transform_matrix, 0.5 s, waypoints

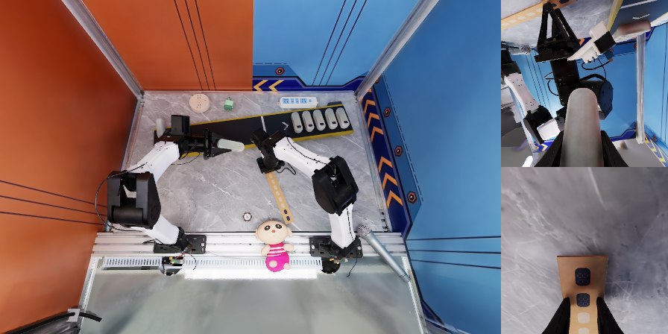R 319 -46 18, -1 -1 -100, 36 -93 0, 26. L 350 122 182, 6 -98 -17, 99 3 16, 34. Camera 5 33 853, 36 0 -93, 2 -100 0
right matrix: 0.934 0.357 -0.009 0.319 0.357 -0.934 -0.006 -0.046 -0.011 0.002 -1.000 0.018; gripper: 0.026
left matrix: 0.148 0.987 0.062 0.350 0.180 0.034 -0.983 0.122 -0.972 0.157 -0.172 0.182; gripper: 0.034

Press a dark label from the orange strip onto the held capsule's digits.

right matrix: 0.934 0.358 -0.016 0.320 0.358 -0.934 -0.012 -0.046 -0.019 0.006 -1.000 0.012; gripper: 0.024
left gripper: 0.015
